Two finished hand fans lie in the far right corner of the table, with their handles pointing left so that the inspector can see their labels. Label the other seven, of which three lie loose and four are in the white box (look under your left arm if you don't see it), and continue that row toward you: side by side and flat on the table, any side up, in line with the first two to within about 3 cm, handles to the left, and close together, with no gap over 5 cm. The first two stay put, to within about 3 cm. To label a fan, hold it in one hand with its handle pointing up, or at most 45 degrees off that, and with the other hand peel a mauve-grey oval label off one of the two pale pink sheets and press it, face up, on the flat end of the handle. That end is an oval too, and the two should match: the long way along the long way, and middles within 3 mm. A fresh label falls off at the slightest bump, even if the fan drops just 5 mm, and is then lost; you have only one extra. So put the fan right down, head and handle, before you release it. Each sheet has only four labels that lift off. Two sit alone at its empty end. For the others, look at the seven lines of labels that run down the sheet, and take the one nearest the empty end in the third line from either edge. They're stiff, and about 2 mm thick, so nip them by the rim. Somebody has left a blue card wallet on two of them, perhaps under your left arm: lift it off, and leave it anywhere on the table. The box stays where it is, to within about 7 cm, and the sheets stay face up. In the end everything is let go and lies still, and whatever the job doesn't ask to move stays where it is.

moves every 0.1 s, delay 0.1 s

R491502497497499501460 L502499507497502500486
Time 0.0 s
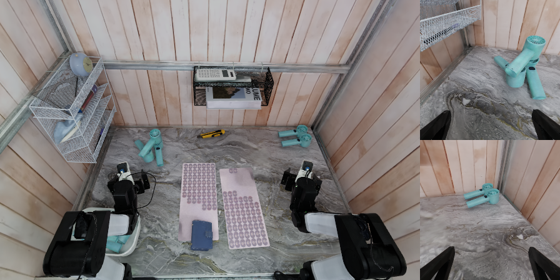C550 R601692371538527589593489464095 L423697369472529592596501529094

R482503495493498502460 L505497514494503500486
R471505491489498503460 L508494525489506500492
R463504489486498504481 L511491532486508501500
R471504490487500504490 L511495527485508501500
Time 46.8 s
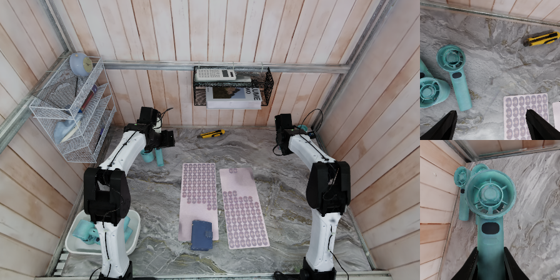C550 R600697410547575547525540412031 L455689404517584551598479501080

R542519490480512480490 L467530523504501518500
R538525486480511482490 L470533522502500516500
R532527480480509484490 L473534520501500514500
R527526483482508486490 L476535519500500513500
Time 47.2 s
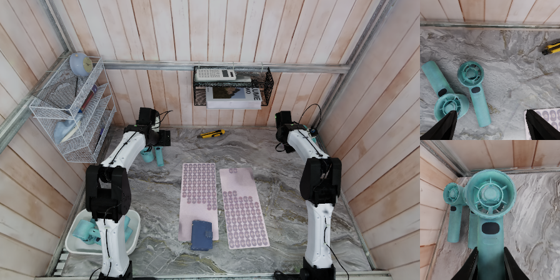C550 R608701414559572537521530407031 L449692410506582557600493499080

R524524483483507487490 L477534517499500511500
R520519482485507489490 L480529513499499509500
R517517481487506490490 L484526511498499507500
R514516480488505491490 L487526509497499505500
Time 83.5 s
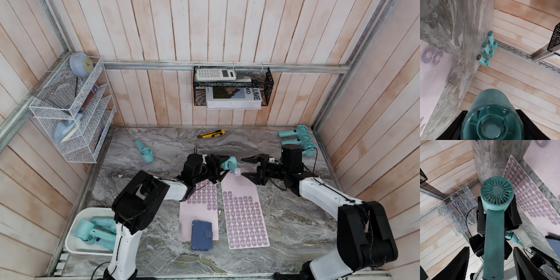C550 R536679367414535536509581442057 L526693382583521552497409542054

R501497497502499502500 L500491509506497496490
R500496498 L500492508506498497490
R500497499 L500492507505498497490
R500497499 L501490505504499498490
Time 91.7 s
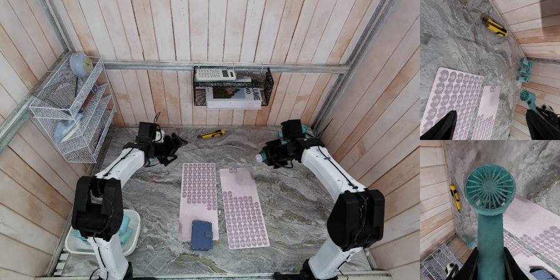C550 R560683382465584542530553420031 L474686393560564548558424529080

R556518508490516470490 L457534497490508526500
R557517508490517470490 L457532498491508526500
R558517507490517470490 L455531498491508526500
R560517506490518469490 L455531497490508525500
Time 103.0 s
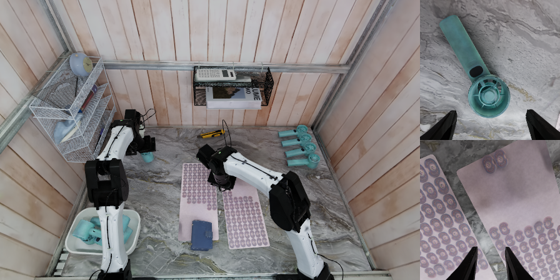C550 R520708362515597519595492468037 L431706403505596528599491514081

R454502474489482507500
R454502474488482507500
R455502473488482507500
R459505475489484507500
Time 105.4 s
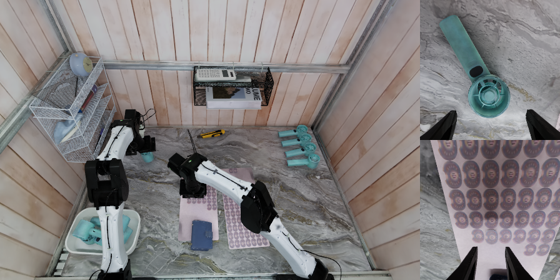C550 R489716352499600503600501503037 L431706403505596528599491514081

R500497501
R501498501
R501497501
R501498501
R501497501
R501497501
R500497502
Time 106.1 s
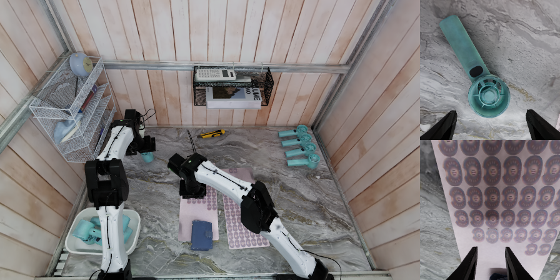C550 R489716351499600502600501503037 L431706403505596528599491514081

R500496502
R500496502
R500496502
R500496502
R500496502
R499496502
R499497502
R499497501
R500497502
R500499501502500500500 L500503501
R500502501 L499506502
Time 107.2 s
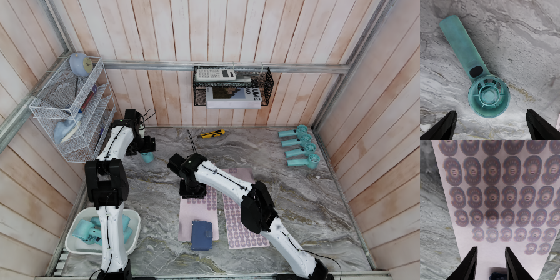C550 R489715351498600503600502503037 L431706403505596528599491514081

R501505501 L499507502
R501508500501500498500 L499509503499500500500
R502510500 L499512504
R502510499 L499512504
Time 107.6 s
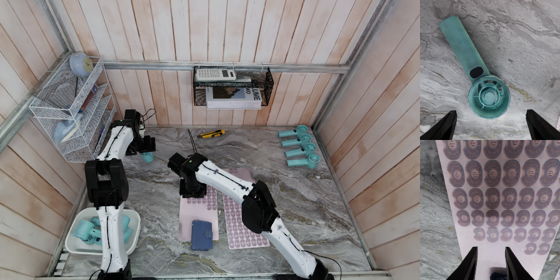C550 R489715352498600504600502503037 L431706403505596529599491514081

R502511499 L499515504
R502511499 L499518505497500500500
R501509499 L499519505
R501510499 L499522505497500500500
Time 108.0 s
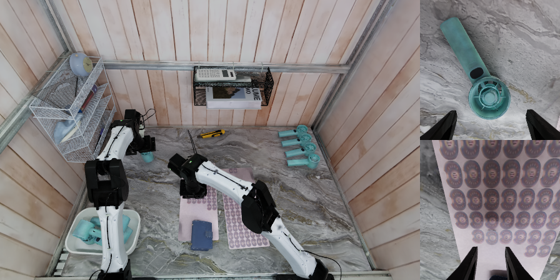C550 R489716352498600504600502503037 L431706404505595529599491514081

R501511499500500497500 L500526503496500500500
R501510499 L500527503495500500500
R501510499 L501529504495500500500
R501511498 L501530504495500500500
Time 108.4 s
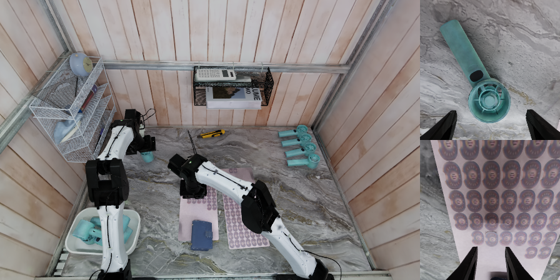C550 R490716352498600505600501503037 L431707405505595529599491514081

R501512498 L501527503496500500500
R500513498 L501526504496500500500
R501514498 L501526505496500500500
R501515498499500497500 L501527505496500500500
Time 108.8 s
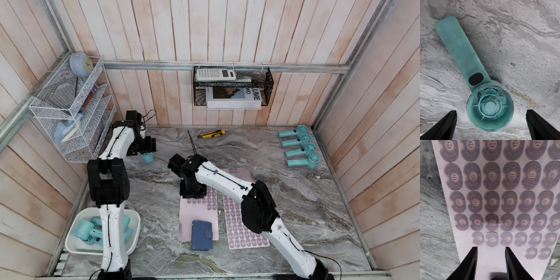C550 R489716352498600505600502503037 L431709405505596528599491514081

R502516497499500497500 L502528504496500500500
R502517497499500497500 L502528503496500500500
R502517497498500497500 L502526504497500500500
R502515497499500497500 L502524503497500500500
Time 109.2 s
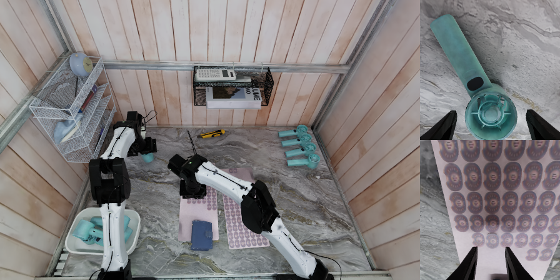C550 R489717352498600505600502503037 L431712406505596527599491514081

R502514497499500497500 L502523503497500500500
R502514497499500497500 L502522502497500500500
R502514497498500497500 L502522502496500500500
R502514497498500497500 L502522501496500500500
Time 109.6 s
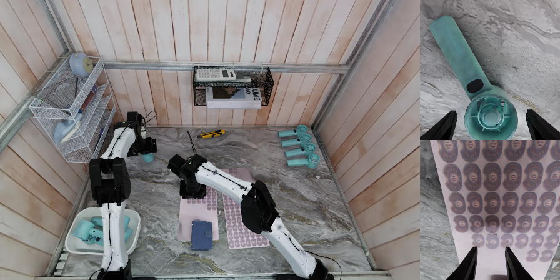C550 R489717352498600506600502503037 L431712406505596528599491514081

R502513497498500497500 L502522501496500500500
R502513497499500497500 L502520499496500500500
R501512497 L501512499
R501508498 L500502501
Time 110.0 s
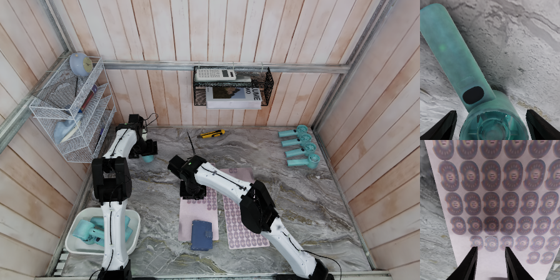C550 R490719352500600505600500504037 L431718406505597524599491515081

R501504499 L500496502
L500496502
hold
hold
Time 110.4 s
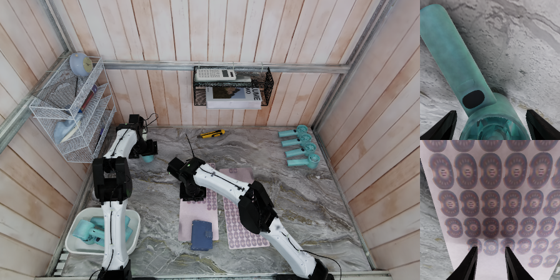C550 R490721351501600504600499504037 L431718407505597524599491515081

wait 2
R500498501
R500498501
R500498501
R500498501
R500498501
R500498501
R500498501
hold
R499498501
R499498501
R499501501
R500504501499500500500
R500506501
R499506500
R499506499
R498506499
R499506499
R499506500
R499506500
R499506499
R498504499
R498501500
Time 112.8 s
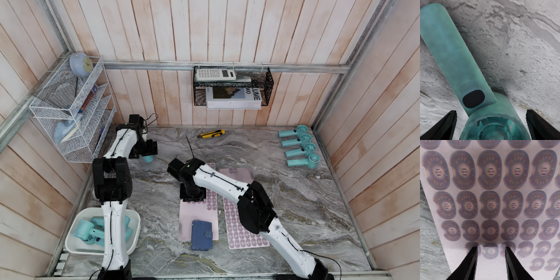C550 R490722351502600504600498504037 L431718407505597524599491515081

hold
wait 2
R499502499
R499504499499500499500
R499504499
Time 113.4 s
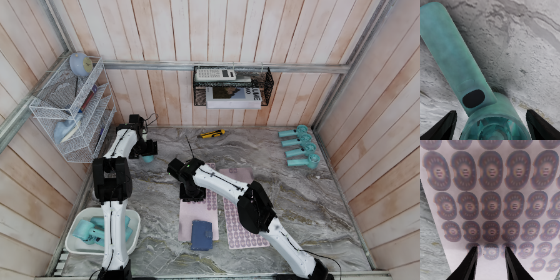C550 R490722351502600504600498504037 L431718407505597524599491515081

R500503500
R501503500
R500504500
R499503500
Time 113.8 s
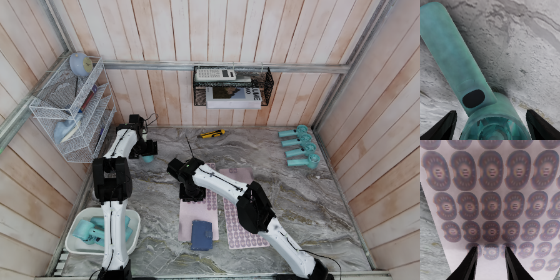C550 R490722351502600504600498504037 L431718407505597524599491515081

R500503500
R500503500
R500503500
R500503499
R500503499
R500503499
R501503499
R500500500
hold
R500499500
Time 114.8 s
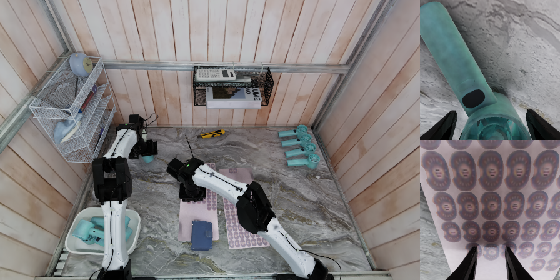C550 R490722351502600503600497504037 L431718407505597524599491515081

R501498500
hold
R500498500501500501479 L501499499500500500460
R499498500501500501479 L502499499500500500460
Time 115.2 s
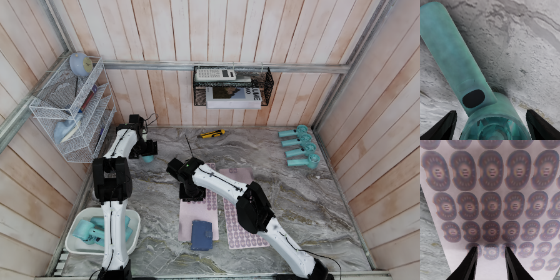C550 R489722351502600503600498504032 L431718407505597524599491515072

R503498500501500499488 L502499499500500500460
R506498499 L501498499501500500460
R506498499 L501498499501500500460
R506498499 L501498500500500500460
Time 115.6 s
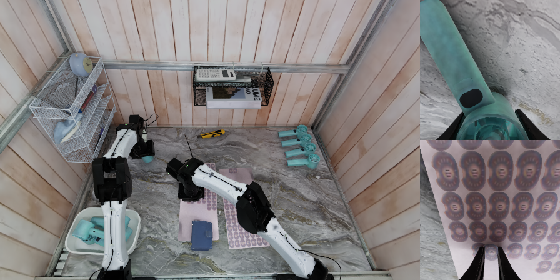C550 R488722351500600503600500504019 L431718406505597524599491515053

R506495499 L501498501
R505492499501500499500 L501498501
R505488499 L501487498502500500490
R505484499502500500500 L501477494503500500490
R506480499 L503465489506502500490
R506476500503500501500 L505453488510503500490
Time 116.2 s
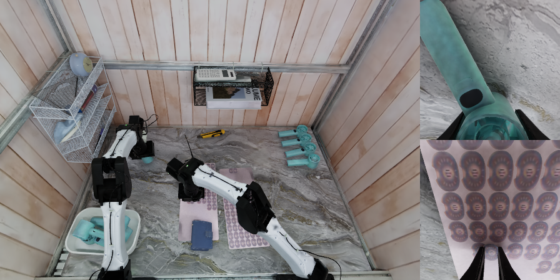C550 R488722351500600503600500504019 L431717404505597523598491515053

R508472500503499502500 L513456491516509500490
R509468500504498502500 L520463497522514500490
R512462501505497503500 L526476500525519501490
R513456503506496505500 L530484504526522500490
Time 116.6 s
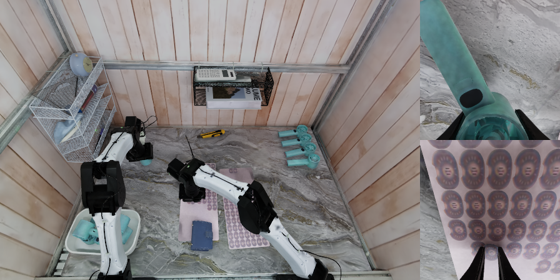C550 R489722351499600504600501505019 L434708395506596529599491509053

R513449506507495508500 L531485508528523500490
R510443511509494511500 L531481511529524499490
R507440513511493513500 L531477513531524499490
R507440511511492513500 L532473513532524499490
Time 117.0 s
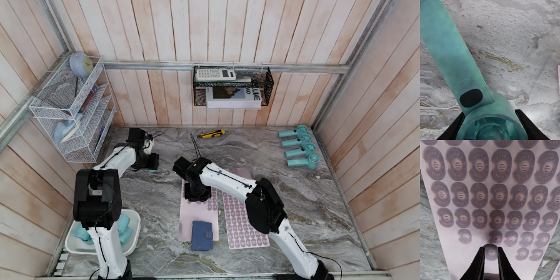C550 R495717350498600505600502508019 L442710388513591540599491488053

R507442509510492513500 L533473512532525499490
R507443508510492514500 L535473510532525499490
R508444508509491514500 L535473510532525498490
R508444507509491514500 L535472508532525498490
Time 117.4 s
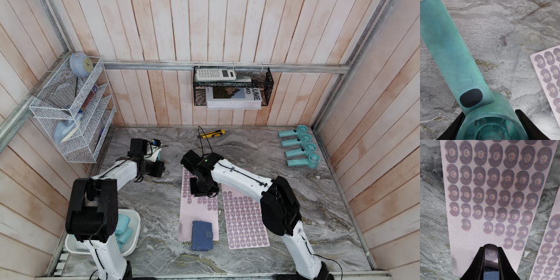C550 R499708352490599510599509515019 L450709384523582553594495467053

R508443507510491514500 L536471507532525498490
R508444505510491514500 L536469506533526498490
R508444504510491513500 L537468505533526498490
R508444505510491514500 L537467504534526498490
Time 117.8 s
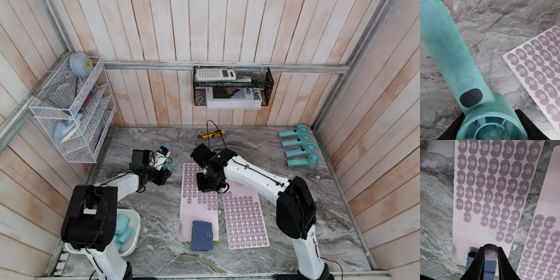C550 R503699353482597513596515522019 L458709380535571561585502448053

R509445505510490514500 L538467503534526498490
R510446504510490513500 L538466501534526498490
R510445503510490513500 L538466500534527497490
R510445502510490513500 L538465498534527497490
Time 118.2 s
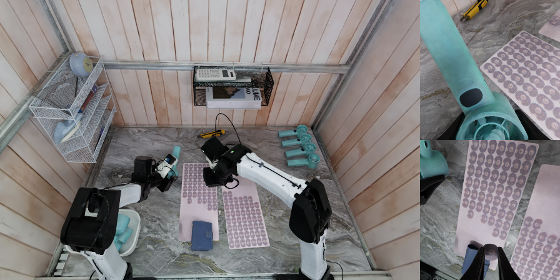C550 R507691355473595517593522529019 L466709376549559564573513433053

R510445501510490514500 L538466496533527497490
R511445500510490514500 L538470493532527497490
R511445500510490514500 L538474491531527498490
R510445499510490514500 L537479488530526498490
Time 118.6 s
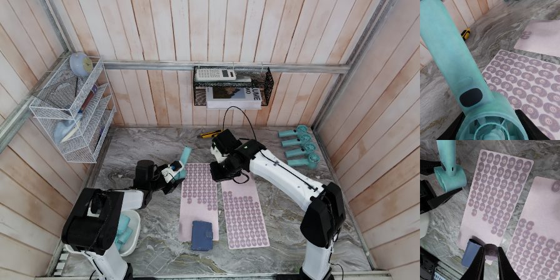C550 R511682357464592519589527536019 L475704374563544563557528423053

R510447498510490513500 L537482486529526498490
R510448497510490513500 L536483484529526498490
R510451496509490512500 L535482484529527498490
R510452495509490512500 L535482482530527498490
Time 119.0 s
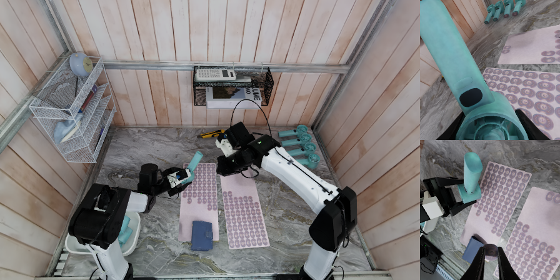C550 R515674359456587520584533543019 L484703370576533556540543419053

R508457493507490510500 L534483481529526498490
R505460492507490510500 L531484481527524498490
R502463491507492509500 L524486485523520497490
R499467491506493508500 L520486487520517497490
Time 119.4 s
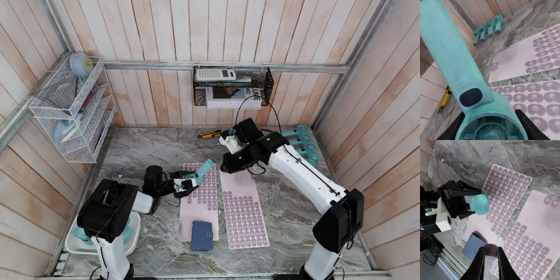C550 R517671359451585518580536548019 L493701365586524544524559422053

R498470491505494507500 L518488490518515497490
R497473491505495506500 L518488490517515498490
R498473493505496506500 L514488493515512498490
R497476493505497505500 L512489495513510498490
